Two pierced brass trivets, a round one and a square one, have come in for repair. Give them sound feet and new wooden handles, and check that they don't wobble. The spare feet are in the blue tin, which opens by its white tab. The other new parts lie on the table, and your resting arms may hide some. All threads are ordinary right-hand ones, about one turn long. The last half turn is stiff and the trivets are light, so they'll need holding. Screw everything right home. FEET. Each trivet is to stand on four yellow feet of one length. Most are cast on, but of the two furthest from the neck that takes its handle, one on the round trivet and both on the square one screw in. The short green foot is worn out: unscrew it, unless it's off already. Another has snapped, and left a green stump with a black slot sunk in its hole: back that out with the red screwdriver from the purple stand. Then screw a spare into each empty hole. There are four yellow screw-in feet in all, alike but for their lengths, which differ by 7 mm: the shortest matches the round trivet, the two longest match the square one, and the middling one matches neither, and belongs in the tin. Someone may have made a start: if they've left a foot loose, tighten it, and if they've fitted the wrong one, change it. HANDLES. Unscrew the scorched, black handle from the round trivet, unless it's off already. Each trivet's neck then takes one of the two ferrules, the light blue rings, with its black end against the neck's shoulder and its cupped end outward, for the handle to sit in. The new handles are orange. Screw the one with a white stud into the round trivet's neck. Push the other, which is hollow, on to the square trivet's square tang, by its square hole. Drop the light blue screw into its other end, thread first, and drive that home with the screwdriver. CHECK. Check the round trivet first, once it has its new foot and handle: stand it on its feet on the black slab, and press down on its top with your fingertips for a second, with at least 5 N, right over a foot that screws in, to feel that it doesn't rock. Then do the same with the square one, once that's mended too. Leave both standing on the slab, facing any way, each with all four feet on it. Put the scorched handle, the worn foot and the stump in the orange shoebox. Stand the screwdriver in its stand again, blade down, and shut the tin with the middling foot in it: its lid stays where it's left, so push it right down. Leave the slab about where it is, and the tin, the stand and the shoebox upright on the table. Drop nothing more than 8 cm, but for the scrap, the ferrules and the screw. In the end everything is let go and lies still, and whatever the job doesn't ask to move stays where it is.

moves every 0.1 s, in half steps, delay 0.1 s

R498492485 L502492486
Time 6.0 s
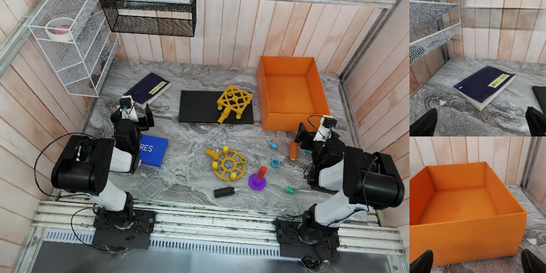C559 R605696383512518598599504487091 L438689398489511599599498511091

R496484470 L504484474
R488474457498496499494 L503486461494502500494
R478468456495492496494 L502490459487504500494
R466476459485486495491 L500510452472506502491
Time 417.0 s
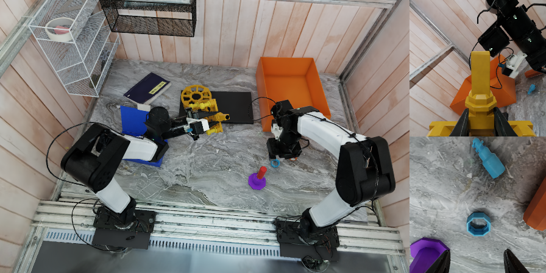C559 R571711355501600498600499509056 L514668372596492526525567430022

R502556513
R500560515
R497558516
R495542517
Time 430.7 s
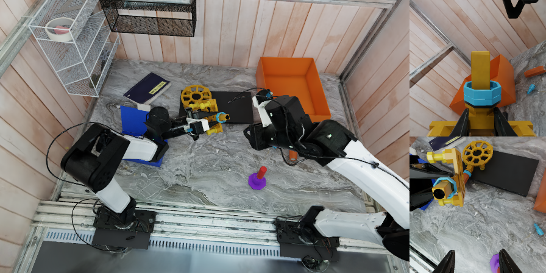C559 R544661350467573560593514534046 L514668372596492526525567430022

R644576478508540488500
R621582498508538488500
R604588516507534490500
R591598537510532488500
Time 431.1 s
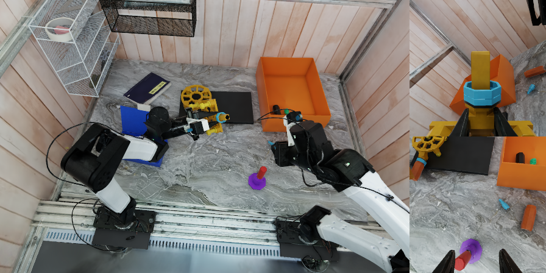C559 R565677347486574566599509512046 L514668372596492526525567430022

R585604552512532489500
R576606560515530490500
R573602570519528491500
R563580571521524492500
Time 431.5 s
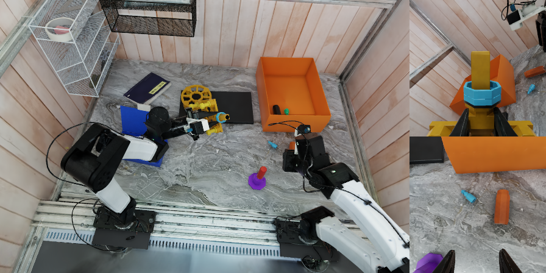C559 R581700352504576565600502491046 L514668372596492526525567430022

R552562570523520492500
R534524562527514493500
R524500553528510496500
R515480542524506495500
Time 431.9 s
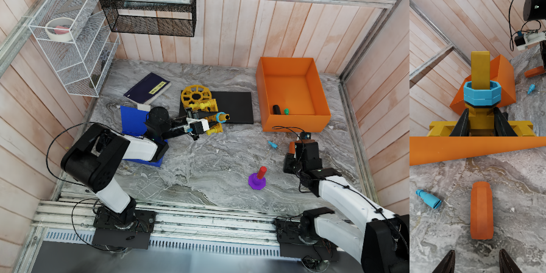C559 R588714358513575565598500481046 L514668372596492526525567430022

R510476530518504495500
R508480517512502495500
R508488509506502493500
R507492504504500495500
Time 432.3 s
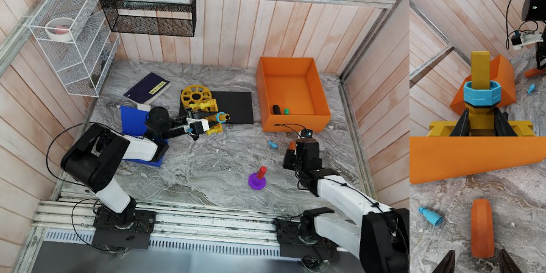C559 R588712361513570570598502480046 L514668372596492526525567430022

R508494502504500495500
R506494502
R504496501
R502496501
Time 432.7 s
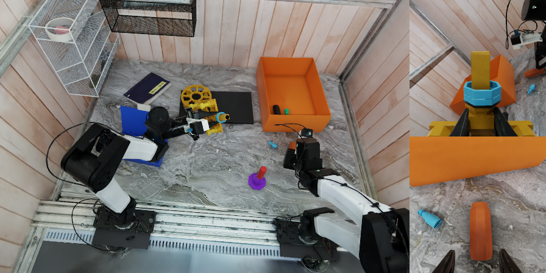C559 R589711361515569571598500480046 L514668372596492526525567430022

hold
hold
hold
hold
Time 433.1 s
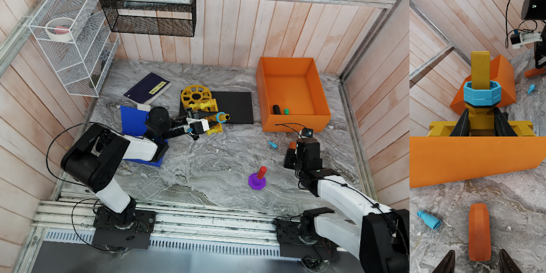C559 R589711362515569571598499480046 L514668372596492526525567430022

hold
R501510502
R505520506
R505534510498496499500
R506544516498494501500
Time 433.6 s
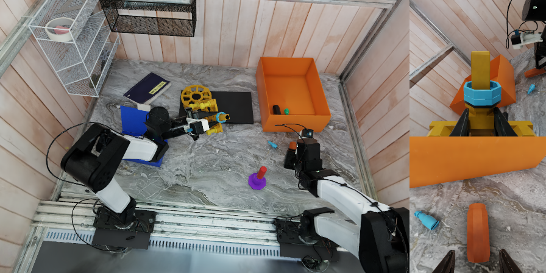C559 R590714362516569570598498479046 L514668372596492526525567430022

R499538518501494502500
R493526523505494504500
R491510522507494504500
R492504521507494504500
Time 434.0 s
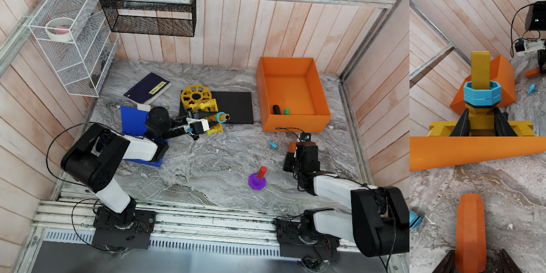C559 R591720363516571569598497480046 L514668372596492526525567430022

R494500515505496504500
R493502508503496503500
R493504504
R493506502
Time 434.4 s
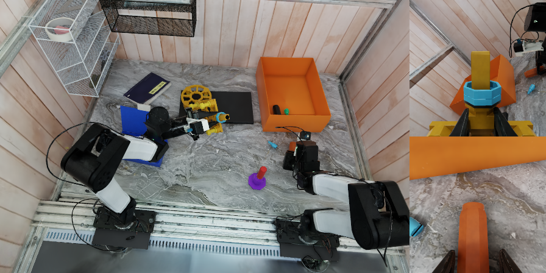C559 R591719364515568572598498480046 L514668372596492526525567430022

R494508500497496503495
R494508500497496503495
R494506500497498503490
R496502501499498502490
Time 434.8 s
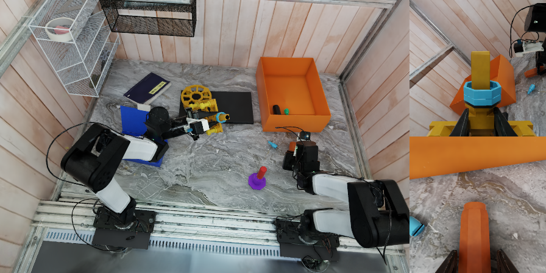C559 R591720364514569571598499481039 L514668372596492526525567430022

R498500501499498502490
R498500501500500500490
R499500502500500500490
R499498502500500500490
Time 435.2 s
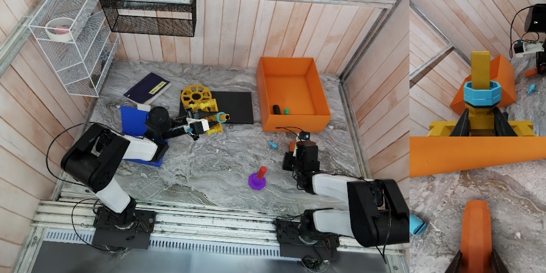C559 R590720364513569571598500482029 L514668372596492526525567430022

R502498501500502500495
R500498500500500500495
R500500500500500500495
R502498501500500500505
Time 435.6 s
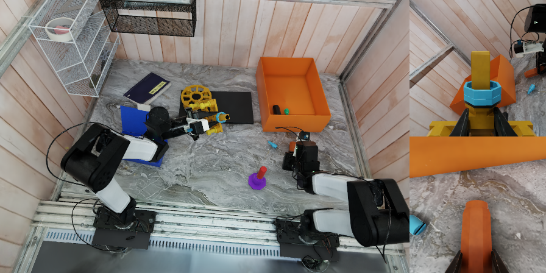C559 R590720364513569571598500482029 L514668372596492526525567430022

R500500500
hold
R500482500
R500466500
R490436499501498511500
R478412498502496521500
R450398485495492551500
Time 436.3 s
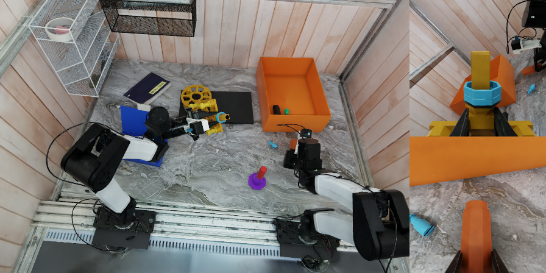C559 R589711366510567574599503483029 L514668372596492526525567430022

R424398469486488575500
R399402454472484596500
R380404442462480608500
R369400436452476613500
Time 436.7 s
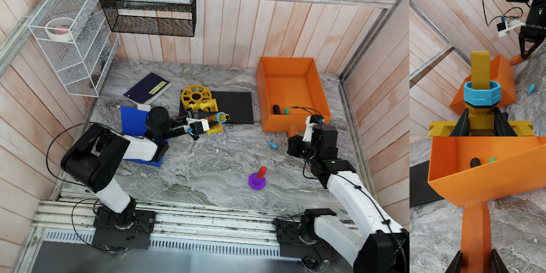C559 R579690365481566573591540488029 L514668372596492526525567430022

R365392433445474615500
R365384435436474612500
R365382435428472610500
R365376433420468603500
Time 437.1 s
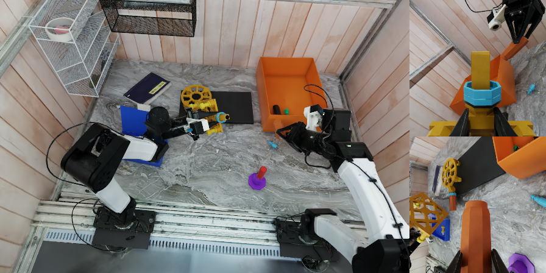C559 R561671360440559554560578482029 L514668372596492526525567430022

R366370431415464598500
R370366432411460591500
R377366435409458582500
R400398450423466563500
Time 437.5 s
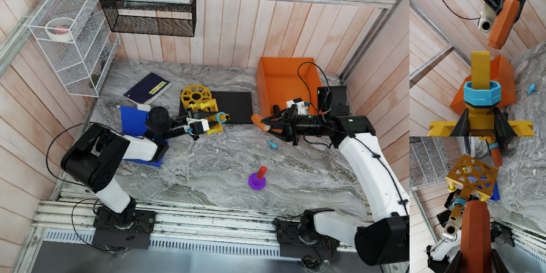C559 R542652355411540522529586458029 L514668372596492526525567430022

R419426464438472546500
R447462480460484528500
R466478496478490519500
R477490506490494512500
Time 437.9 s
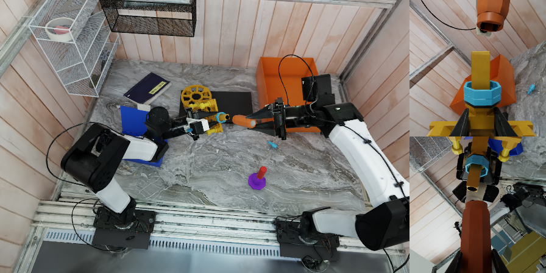C559 R532646352404528505520577440029 L514668372596492526525567430022

R481500509495494509500
R484504504496494507500
R488504499496494505500
R492502493496494505500
